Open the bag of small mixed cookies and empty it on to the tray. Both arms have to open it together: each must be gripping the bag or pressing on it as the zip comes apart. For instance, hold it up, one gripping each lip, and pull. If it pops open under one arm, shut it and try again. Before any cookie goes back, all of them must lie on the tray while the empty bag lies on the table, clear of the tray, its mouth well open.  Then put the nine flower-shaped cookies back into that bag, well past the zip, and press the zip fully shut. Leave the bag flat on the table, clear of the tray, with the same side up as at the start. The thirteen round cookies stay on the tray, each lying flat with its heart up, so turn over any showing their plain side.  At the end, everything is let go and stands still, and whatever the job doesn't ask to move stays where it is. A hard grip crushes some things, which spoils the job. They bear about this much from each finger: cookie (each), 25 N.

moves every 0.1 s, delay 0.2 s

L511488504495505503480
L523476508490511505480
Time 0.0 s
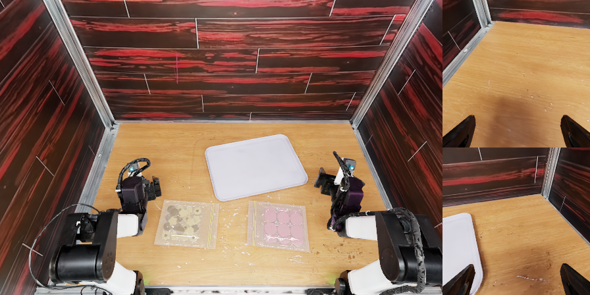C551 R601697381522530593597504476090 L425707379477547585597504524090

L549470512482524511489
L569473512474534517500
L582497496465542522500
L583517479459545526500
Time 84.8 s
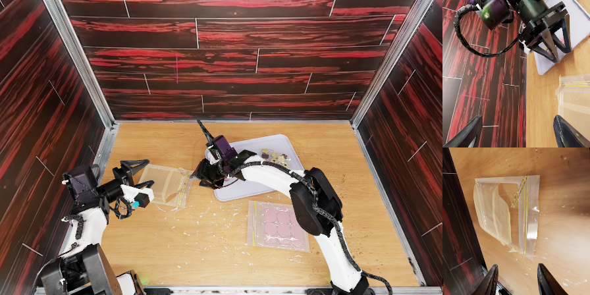C551 R474702377431571515569570484040 L444673366572520566504594467074

R478552496494498494500
R483548495494499494500
R488533498497500496494
R494522500498501498494
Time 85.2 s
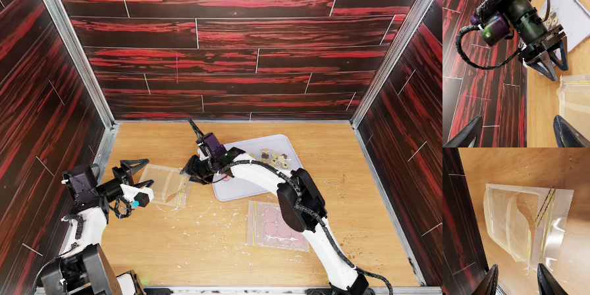C551 R465706381430570514568572487040 L444673366572520567504595468074

R496518500499501498488
R497518500499501498488
R497518500499501498488
R497518500499501498488
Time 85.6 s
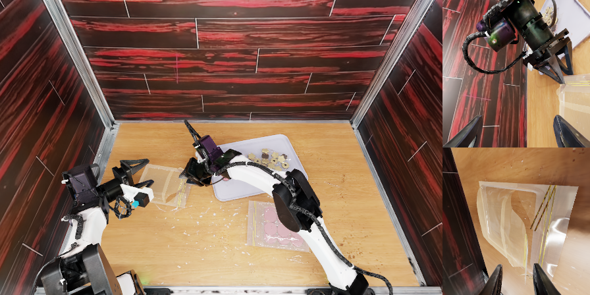C551 R463708381430570513569571486028 L444673366572520567504595468074

R497517500499501498488
R497515499499500498490
R498508500499500499493
R499499501500500500495
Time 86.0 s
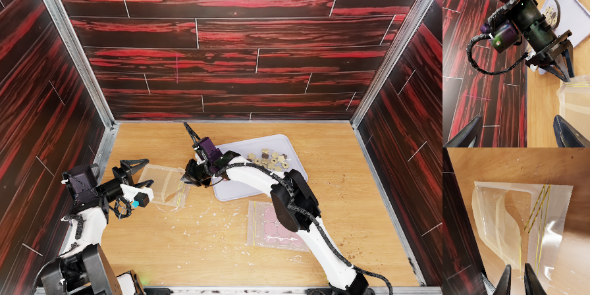C551 R463712381431571512570570485010 L443673366572520567504595468074

R499495502
R501498501
hold
hold
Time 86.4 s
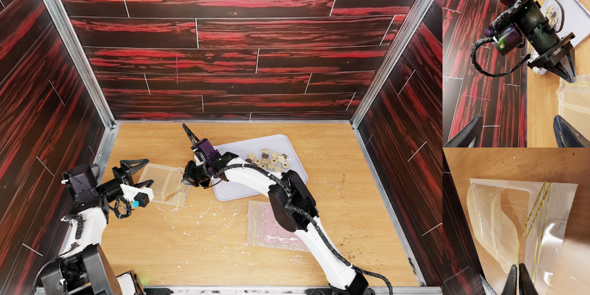C551 R462713381431571512570570485001 L443673366572520567504595468074

R502500499
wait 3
R503491500499502499500
R504482499498504499500
R507465498496508498500
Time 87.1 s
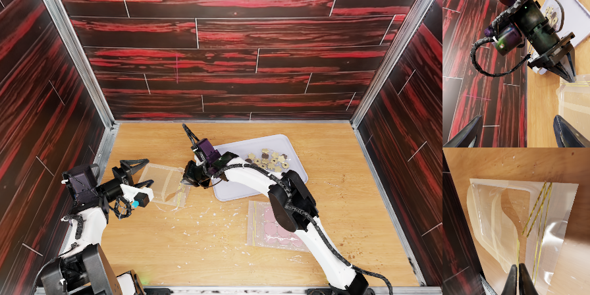C551 R462713381431571512570570485001 L443673366572520567504595468074

R510449498495511497500
R521438495492517496500
R529430492491521496500
R542439487488526495500 L501509504500500500494
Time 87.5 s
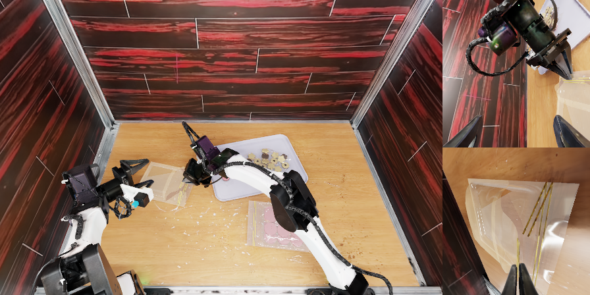C551 R464709381435575513571566476001 L443673366572520567504595468074

R550452486487530494500 L502518508500500500494
R554471485486530493500 L506537512500500500491
R554485486485529492500 L510554514499499500495
R542493490488523494500 L514557511
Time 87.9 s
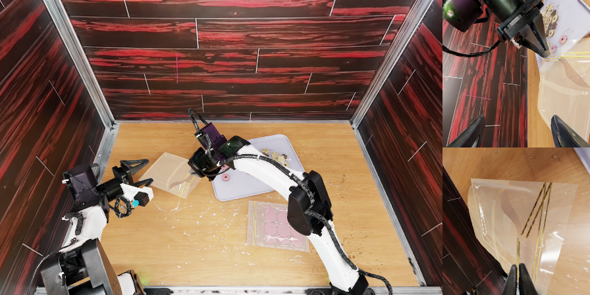C551 R474691377442579519566559454001 L443675368572519567504595469068

R533494495491518495500 L513549510502497502500
R523494498495512497500 L509528507505497503500
R515492499498507499500 L506515505506497503500
R511491499500505500500 L502504504506497502500
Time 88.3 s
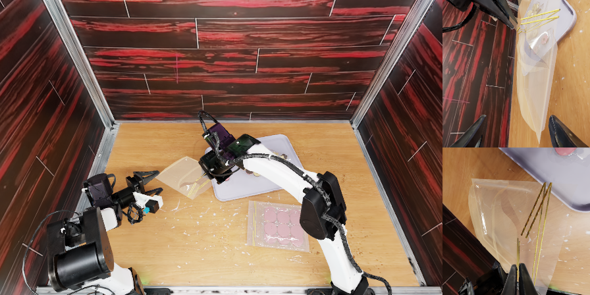C551 R484690374452585520558548434001 L447694369574522564505593463064

R510489500501503500500 L502502502503497501500
R509488500 L502503500
R508488500 L502504499
R507489500 L503506498
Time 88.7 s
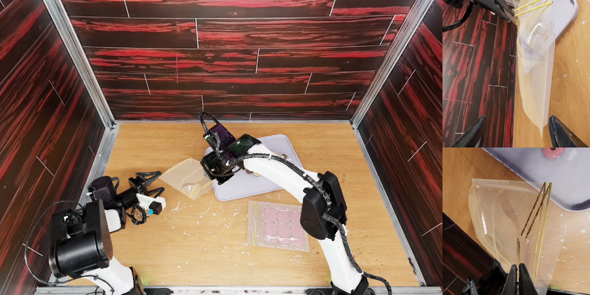C551 R486691373454586519556546431001 L448695371572519566503595469064

R505494501 L503506497
R502499501 L502506498
R501504500 L501503499
R500505499
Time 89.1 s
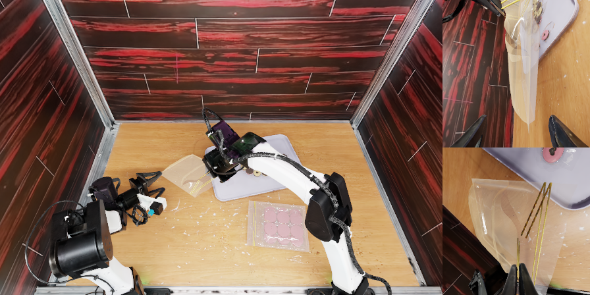C551 R487687373453585522555548431001 L448696371572519567504595469064

R499505499
R499504500
R499503500
R499502500
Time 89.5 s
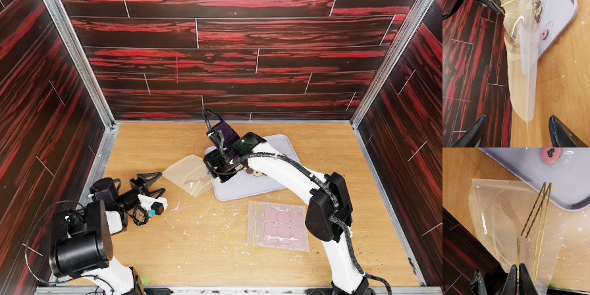C551 R488687373453586522555547431001 L448697371571520567504594468064

R499502500
R499502500
R499502500
R499502500 L509502508
R499502500 L518505517
R499502500 L524507525
R499502500 L523505531
R499502500 L517499533504496501500
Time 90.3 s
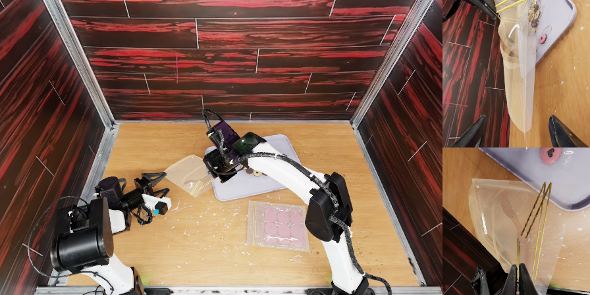C551 R488687373453586522555547431001 L453699372573521565504594466064

R499502500 L513497531504496501500
R499502500 L507497525504496501500
R499502500 L504496521503496500500
L501496514503497500495
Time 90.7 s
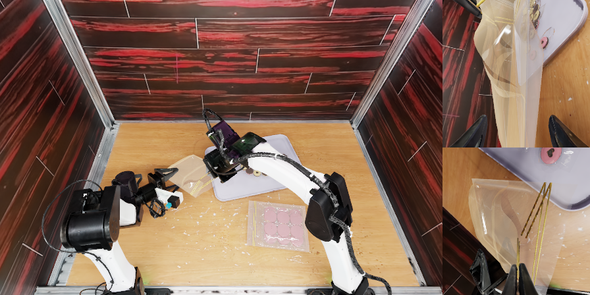C551 R488687373453586522555547431001 L461701379573522564503594465064

R500502501 L499496510502498500495
L497496508502498500490
L497496508502498500490
L498496507502499500490
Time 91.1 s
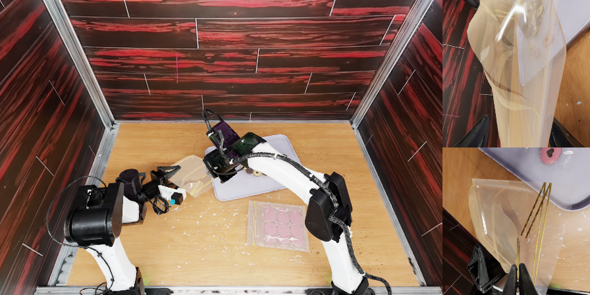C551 R488688373454586522555547431001 L462702381572521566504594466058

L498496507502499500490
L498497505502499501490
L499498503501499500490
L499499502501500500490
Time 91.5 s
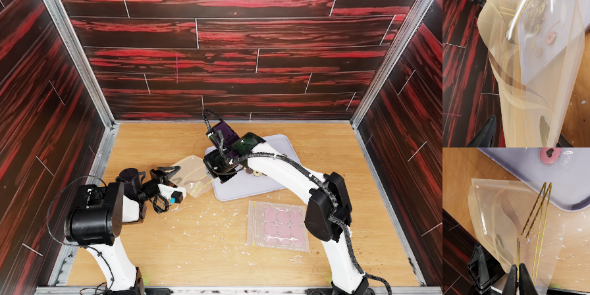C551 R488688373454586522555547431001 L462701382572521566504594467045

L499499501501500500490
L500499501501500500490
L500499500500500500495
L500499500500500500495
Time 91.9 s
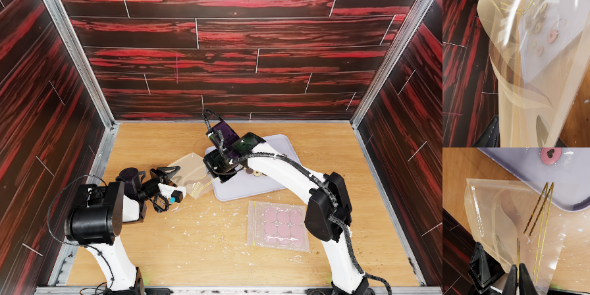C551 R488688374454586522555547431001 L462701383571520567504595468037

L500499500500500500495
L500499500500500500505
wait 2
R500500499500500500529
R500500500500500500529
R500500500500500500518
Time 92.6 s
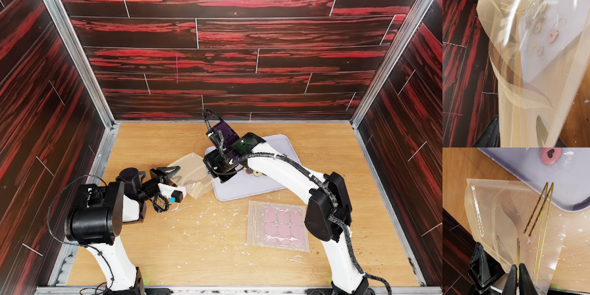C551 R488688374454586522555547431006 L462701383571520567504595468037

hold
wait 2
R504490499
R507481498
R515463495
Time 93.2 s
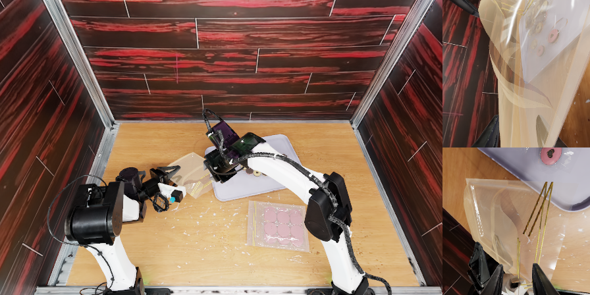C551 R488688374454586522555547431029 L462700383571520567504595468037

R522447494
R527462506505496498517
R529479517510493495517
R541507541518485487510 L503500494498501498500
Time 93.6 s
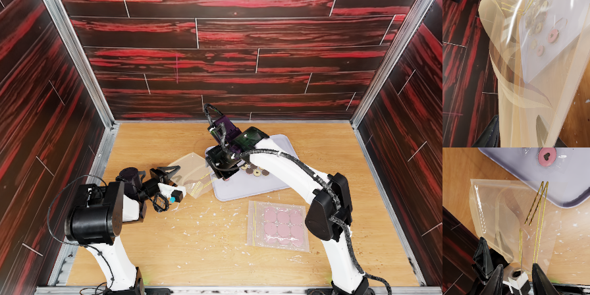C551 R490682374455587521555546430033 L462701383571520567504595468037

R550526560525478480500 L505500489496503496500
R563542573529472472500 L512499477492506490500
R570555579530469467500 L518500467488509485500
R575559574527467463500 L524499459486512482500
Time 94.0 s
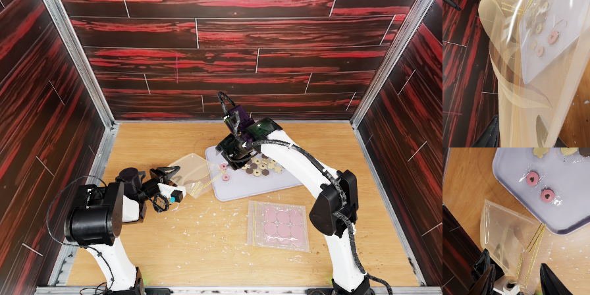C551 R503682385460587529568549445046 L462700382572520567506594466037

R577554570526465461500 L526495457486513480500
R574542561522466462500 L525491460488513481500
R571533553519468464500 L523489464489512482500
R554525538514474471500 L518489473493510486500
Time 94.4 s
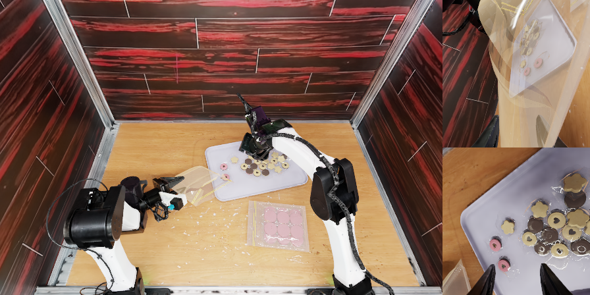C551 R524700404478590537590534473046 L467702373578519559516586452037

R539520526510480477500 L514491479496508489500
R520513515507487485500 L508494487498506493500
R508507510505492491500 L506498491499505496500
R502504505503495495500 L504501493499504498500
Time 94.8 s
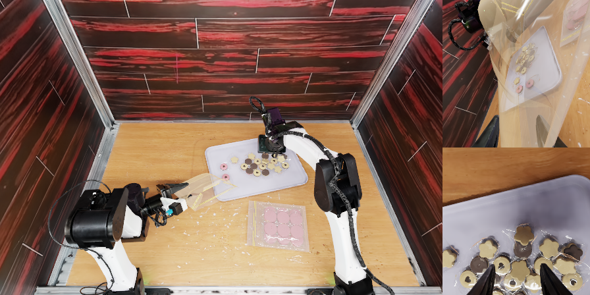C551 R545710418494589545600506501046 L472699364585511551525578442037

R501503504503498497500 L504503494499503499500
R501503503502499498500 L503503494499503499500
R501503503 L503503494
R501503502 L503504495
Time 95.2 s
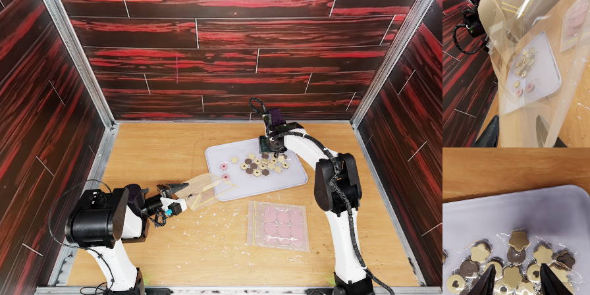C551 R546710419495588547600502507046 L473698363586510550525577441037

R501503501 L502503496
R500503500 L501502498
R500502499
hold
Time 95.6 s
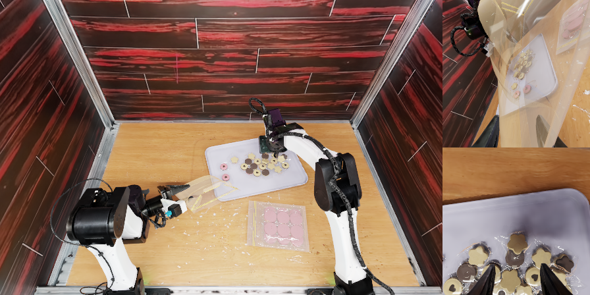C551 R547711420496587548600500507046 L473699362587509548525576440037

hold
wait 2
R498507513
R497514526
R498518524
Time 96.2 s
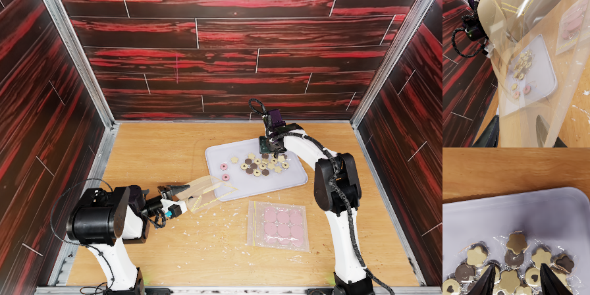C551 R547711419496588548600500507046 L473699362587509548524576440037

R500517512
R502512501
R501509502
R501510502
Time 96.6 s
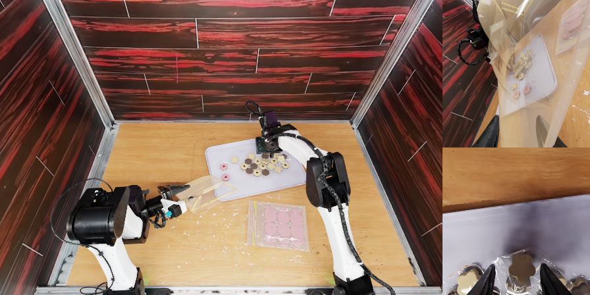C551 R545719425497588547600500508046 L473699362587509548524576440037

R501509502
R501506503
R501503503
R501501502500500501495
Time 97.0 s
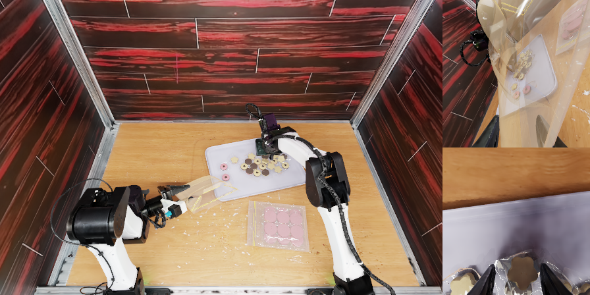C551 R545721425497588548600500508046 L473699362587509548524576440037

R501500501500500501495
R502500501500500501494
R501500501500500501494
R501501501500500500494
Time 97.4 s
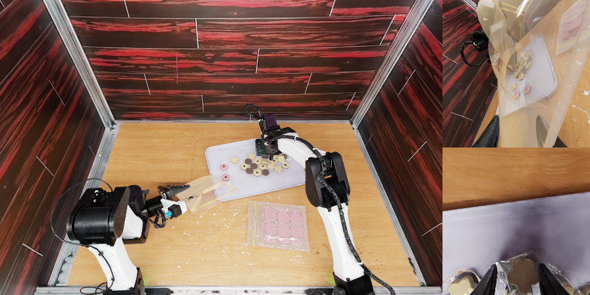C551 R545722425496588548600500508042 L473699362587509548524576440037

R501501500500500500494
R501501500500500500494
R501500500500500500494
R501500500500500500494
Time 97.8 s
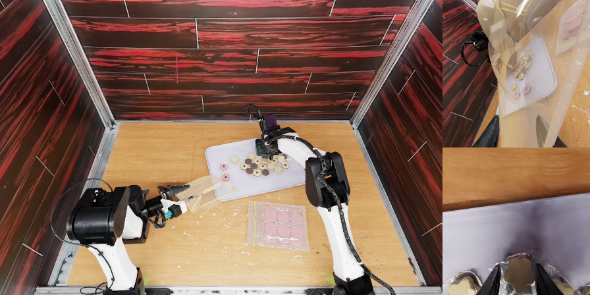C551 R545722425496587548600500508033 L473699362587509548524576440037

R500500500500500500494
R500500500500500500494
R500500500500500500495
R499500500500500500507
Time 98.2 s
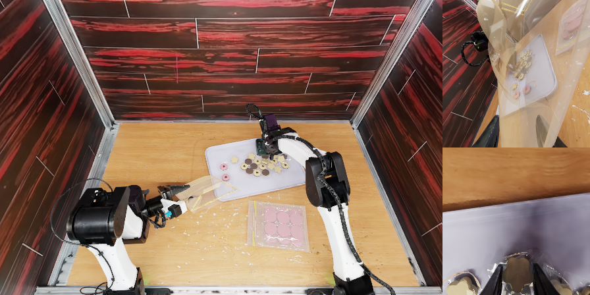C551 R546722426496587548600500508030 L473699362587509548524576440037

hold
hold
hold
hold
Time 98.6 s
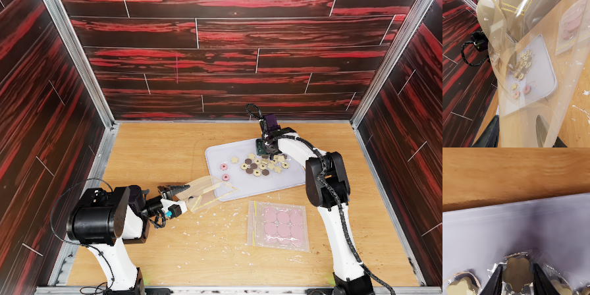C551 R546722426496587548600500508029 L473699362587509548524576440037

R500489500
R500477500
R500467500
R499457501
R499450489501499501500
R499448476500498501500
R498445446499495501500
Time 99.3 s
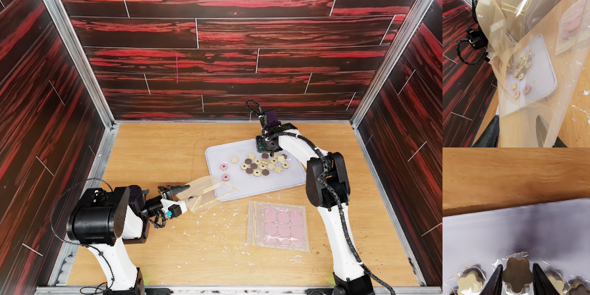C551 R545717426497588548600500508029 L473699362587509548524576440037

R496439426501493503500
R492439411503491504500
R484440412506489505500
R482441413507489506500
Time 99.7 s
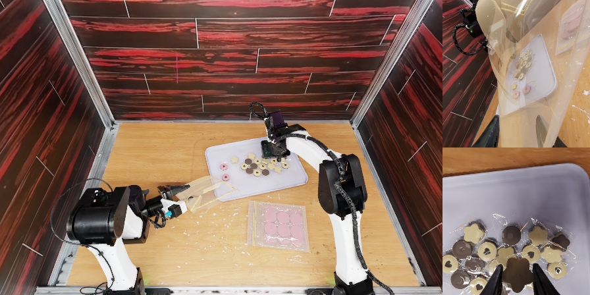C551 R549709408497591541600499510029 L473699362587509548524576440037

R484444413505489505500
R478444413503489505500
R470446412501489505500
R450454420499489505500
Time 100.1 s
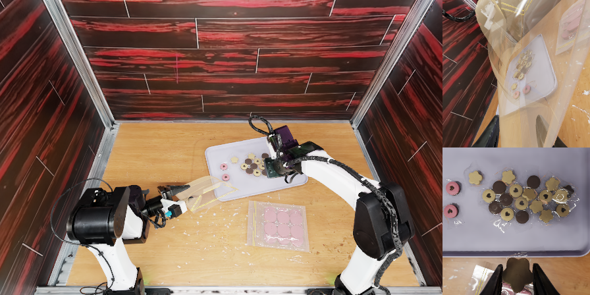C551 R543693379488589543597502523030 L473699362587509548524576440037

R437464428496489503500
R424471446495490502500
R417471461496492502500
R429476475497495502500
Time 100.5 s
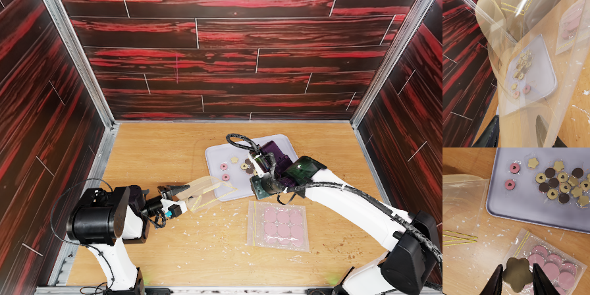C551 R523680354475588540591507542030 L473699362587509548524576440037

R444482480498497501500
R475487487
R493488493
R505490496501504499500
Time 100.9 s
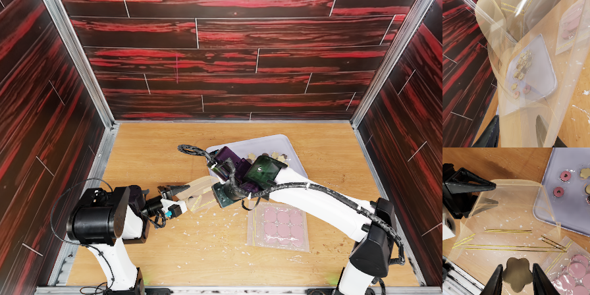C551 R497675346468589533585512552030 L473699362587509548524576440037

R506490498501503499500
R504489499502503500500
R502488499502502501500
R501490499
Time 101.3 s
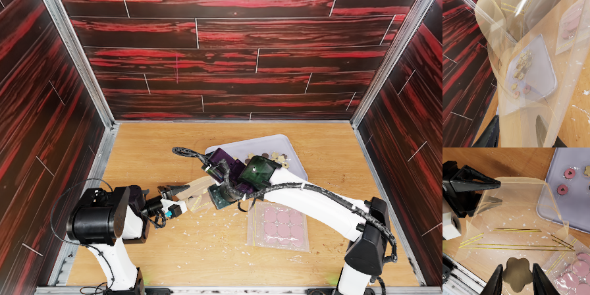C551 R497675345470590532586511551030 L473699362587509548524576440037

R501492499
R501494499
R501494499
R501495499
